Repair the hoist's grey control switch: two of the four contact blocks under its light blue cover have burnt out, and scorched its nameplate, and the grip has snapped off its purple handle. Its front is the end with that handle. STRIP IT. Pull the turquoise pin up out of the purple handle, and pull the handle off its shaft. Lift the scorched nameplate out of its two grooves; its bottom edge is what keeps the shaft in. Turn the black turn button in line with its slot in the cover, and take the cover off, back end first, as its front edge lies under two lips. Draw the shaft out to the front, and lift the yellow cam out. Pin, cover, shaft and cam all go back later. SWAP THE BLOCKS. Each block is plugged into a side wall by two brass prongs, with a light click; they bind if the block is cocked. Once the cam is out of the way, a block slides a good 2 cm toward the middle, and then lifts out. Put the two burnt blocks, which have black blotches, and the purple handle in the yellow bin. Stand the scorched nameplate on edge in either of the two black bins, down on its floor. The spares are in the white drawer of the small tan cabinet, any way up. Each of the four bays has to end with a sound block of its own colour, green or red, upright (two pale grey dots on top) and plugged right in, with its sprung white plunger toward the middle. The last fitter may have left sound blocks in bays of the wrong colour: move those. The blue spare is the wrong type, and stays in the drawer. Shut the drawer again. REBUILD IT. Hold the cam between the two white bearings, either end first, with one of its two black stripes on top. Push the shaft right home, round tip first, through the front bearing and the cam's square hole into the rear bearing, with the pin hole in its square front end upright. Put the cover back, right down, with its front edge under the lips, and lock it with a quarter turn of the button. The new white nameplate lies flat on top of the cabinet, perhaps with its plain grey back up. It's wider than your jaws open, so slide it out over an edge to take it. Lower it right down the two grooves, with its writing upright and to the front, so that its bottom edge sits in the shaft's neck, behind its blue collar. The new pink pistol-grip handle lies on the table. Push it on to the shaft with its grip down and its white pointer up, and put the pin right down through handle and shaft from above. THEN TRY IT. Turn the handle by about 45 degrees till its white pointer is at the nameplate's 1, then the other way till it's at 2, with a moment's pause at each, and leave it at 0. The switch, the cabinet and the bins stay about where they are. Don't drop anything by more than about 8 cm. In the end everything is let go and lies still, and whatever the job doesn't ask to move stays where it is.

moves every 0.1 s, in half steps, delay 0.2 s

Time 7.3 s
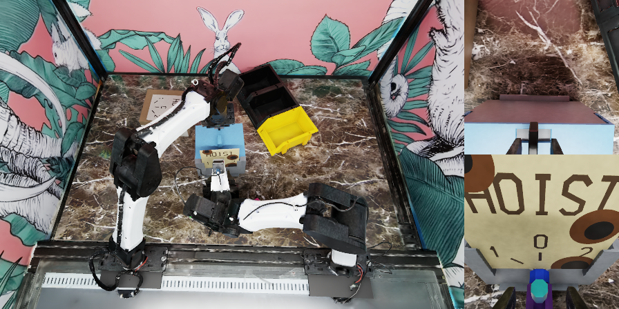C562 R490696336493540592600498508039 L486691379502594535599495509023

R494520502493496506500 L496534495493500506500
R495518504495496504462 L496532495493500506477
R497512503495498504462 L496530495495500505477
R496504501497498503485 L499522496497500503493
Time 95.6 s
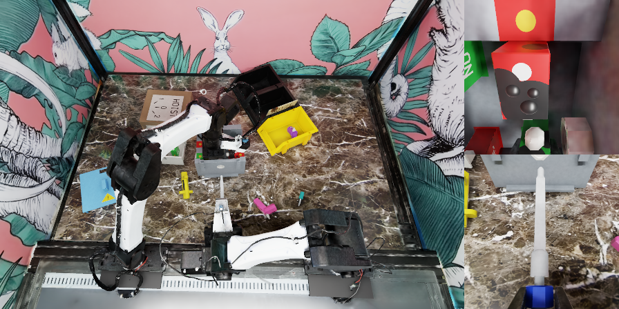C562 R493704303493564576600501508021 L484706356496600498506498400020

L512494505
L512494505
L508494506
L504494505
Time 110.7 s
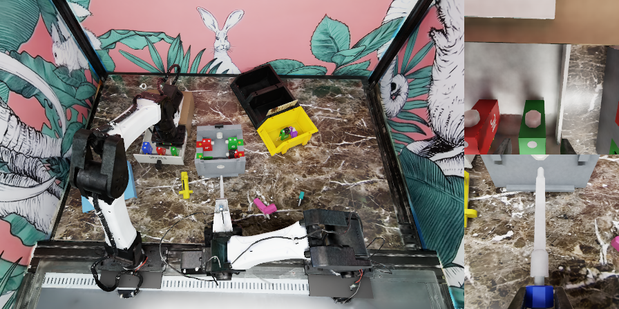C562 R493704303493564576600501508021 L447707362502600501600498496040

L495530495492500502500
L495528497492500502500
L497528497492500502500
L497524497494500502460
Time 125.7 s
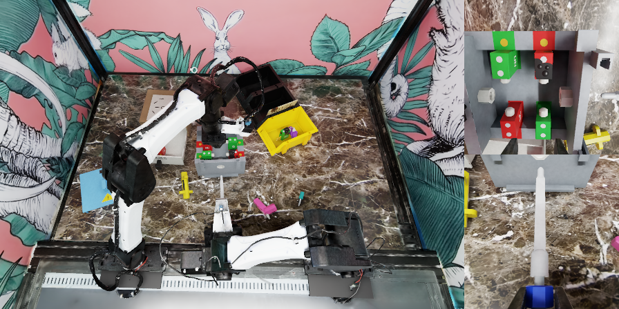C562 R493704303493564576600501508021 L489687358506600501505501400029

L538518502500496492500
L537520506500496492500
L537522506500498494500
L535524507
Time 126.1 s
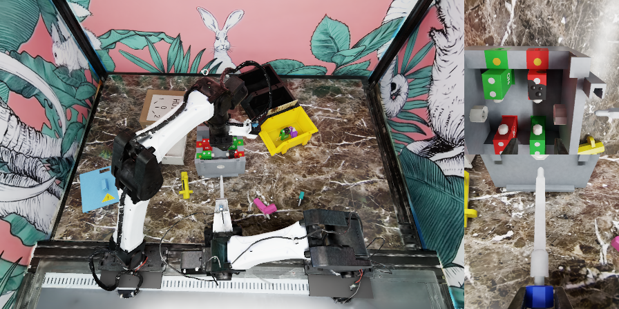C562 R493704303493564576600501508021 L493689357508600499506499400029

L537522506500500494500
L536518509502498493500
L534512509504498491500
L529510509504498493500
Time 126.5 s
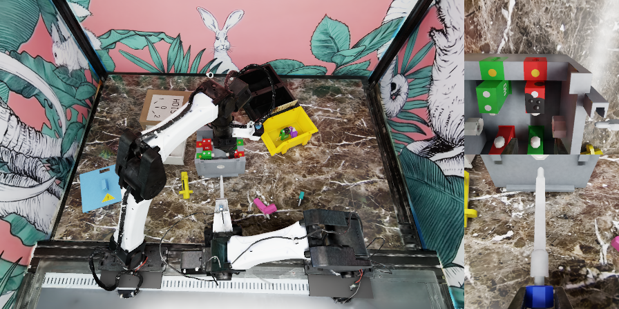C562 R493704303493564576600501508021 L496692357508600498507497400029

L525510508502500493500
L520510505
L518510505
L518512505
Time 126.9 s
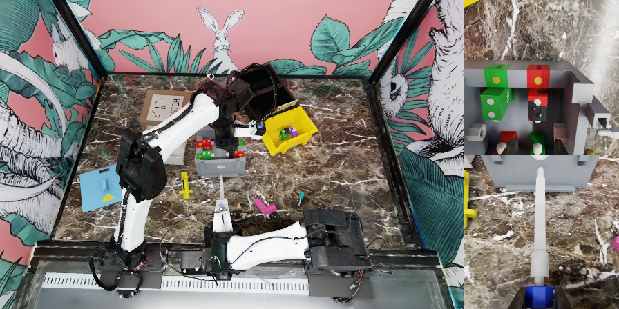C562 R493704303493564576600501508021 L497692358510600499507498400029

L518512505
L516510504
L511506501
L507500502
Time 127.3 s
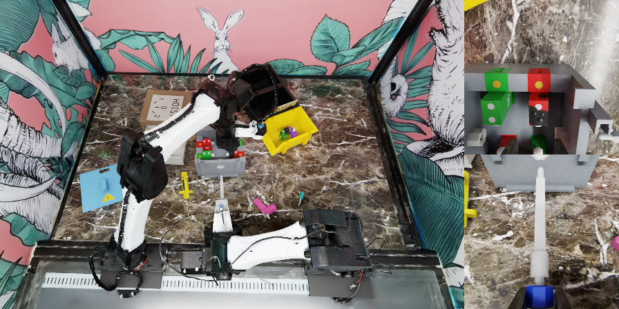C562 R493704303493564576600501508021 L498693358511599499507498400029

hold
hold
hold
L504518501
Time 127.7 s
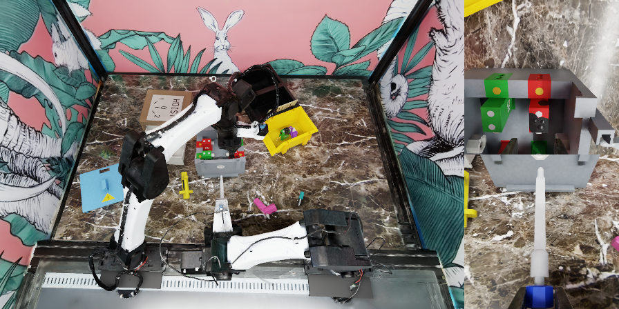C562 R493704303493564576600501508021 L500693358512599499507499400029

L507536502502500499500
L506546500
L501548498
L500540500
L501536502
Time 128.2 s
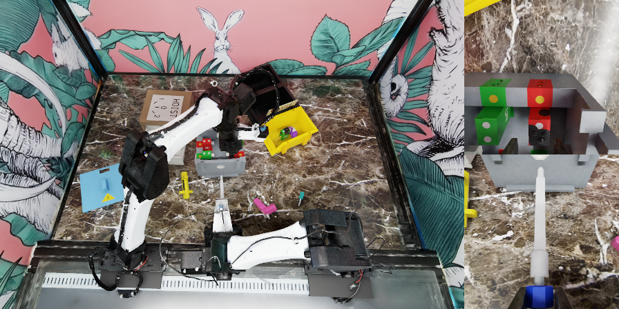C562 R493704303493564576600501508021 L500697358512599500507499400029

L498536499
L498536499
L495532497
L495528495499500502500
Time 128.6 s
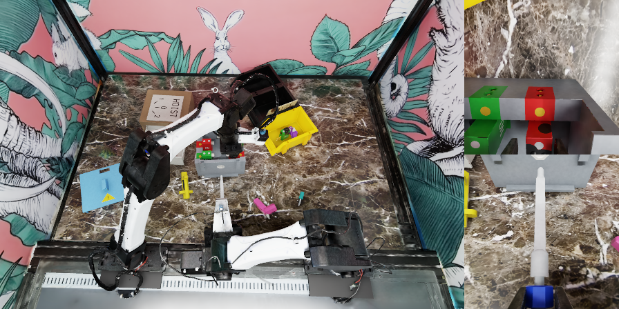C562 R493704303493564576600501508021 L501702358513599500507499400029

L495522495
L493516496
L492514494
L492514494
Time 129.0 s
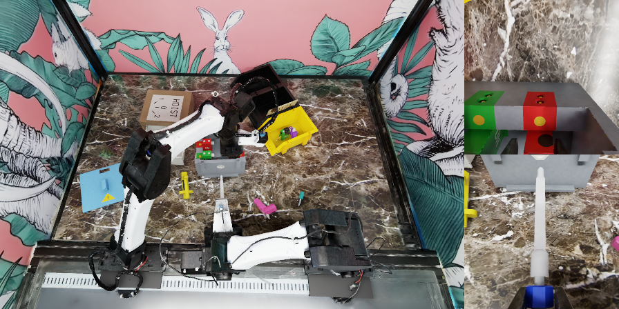C562 R493704303493564576600501508021 L501705359513599501507500400029

L492512492
L492512492
L492510494497500505489
L495504497499500502489
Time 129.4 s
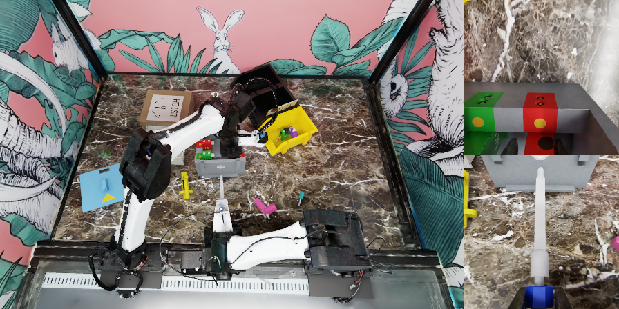C562 R493704303493564576600501508021 L501705358513599500507499400029

L496502499501500502494
hold
hold
hold
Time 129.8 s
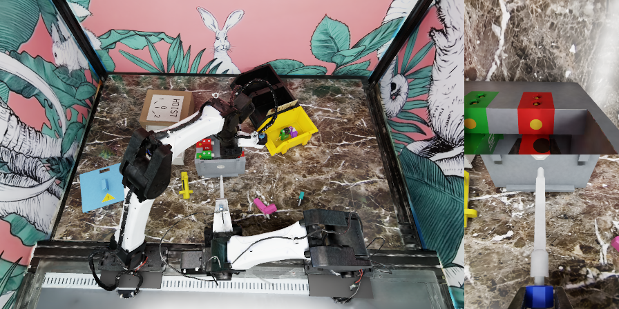C562 R493704303493564576600501508021 L500706358512599500507499400020

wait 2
L487502497498500507500
L476504494497500511500
L476504494497500511500
L470502496496500509500
L465504493497500511500
L462504490497500511500
L456502491498500509500
L452500492498500507500
L446498494497502505500
L445496494495502505500
L447496496494500508500
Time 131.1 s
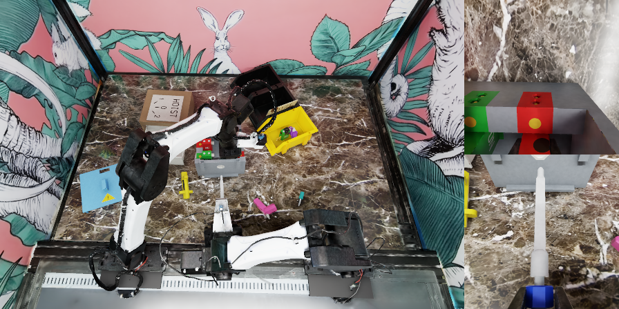C562 R493704303493564576600501508021 L500706358515599502506501400020

L457496495496500507500
L468496496496500507500
L472496495498500507500
L472496497498500507500
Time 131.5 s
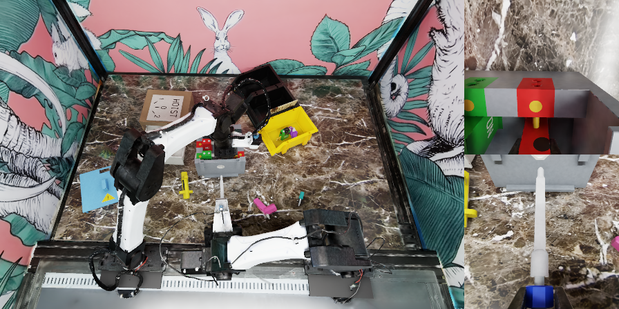C562 R493704303493564576600501508021 L497706357515599501506500400020

L472496497498500507500
L476496496498500507500
L478496496498500507500
L482496496498500507500
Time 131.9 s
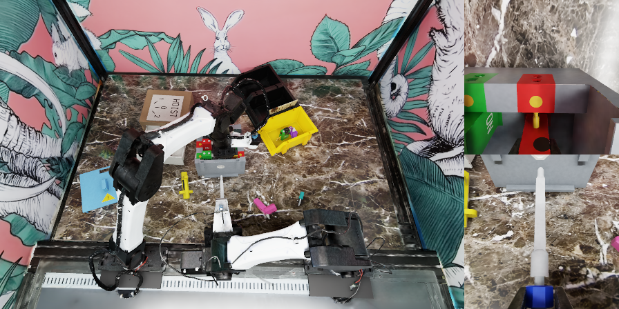C562 R493704303493564576600501508021 L496706357515599500506500400020

L489496497
L493496498
L495496497
L498496499
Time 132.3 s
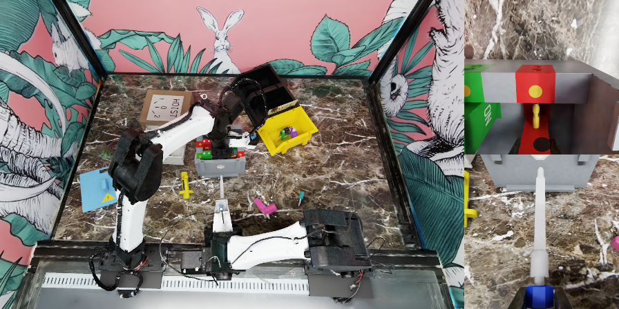C562 R493704303493564576600501508021 L494706357513599500507499400020

L500496500
L502496501
L502496501
L505496503
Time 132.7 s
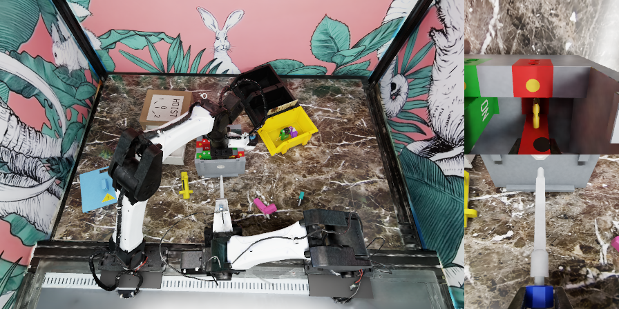C562 R493704303493564576600501508021 L493706357511599499506499400020

L505496503
L507496502
L508496506
L508496506
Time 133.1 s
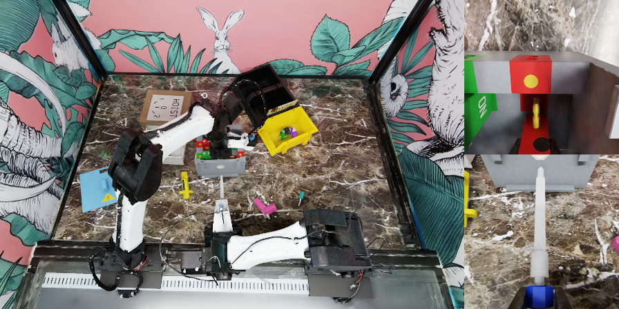C562 R493704303493564576600501508021 L492706356509600499506498400020

L508496506
L510496506503500495500
L510496506503500495500
L510498506
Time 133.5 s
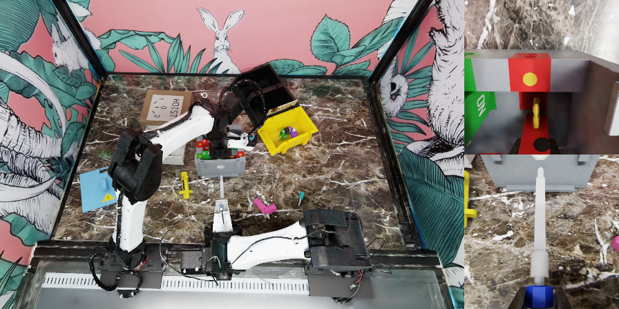C562 R493704303493564576600501508021 L492706356509600498507498400020

L509482504503500495481
L509466504503500495480
L509430504502500493481
L508402500502500493490
L536394509508500483490
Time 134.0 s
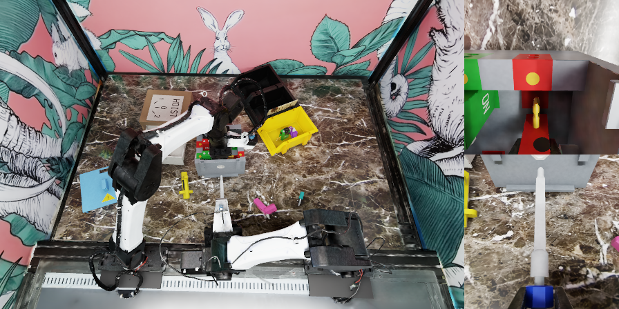C562 R493704303493564576600501508021 L492704357510600499507498400020

L561400517514500474490
L578426520515502471490
L587448524515500471490
L596466526515502471490
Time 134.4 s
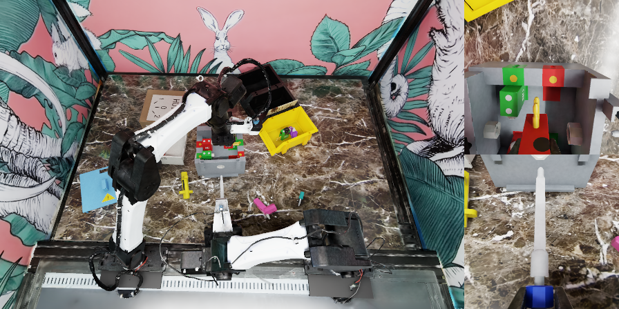C562 R493704303493564576600501508021 L498687362519598507507506400020

L579490522508500477490
L581500530508500477490
L587498536512498474490
L603488544516500469490
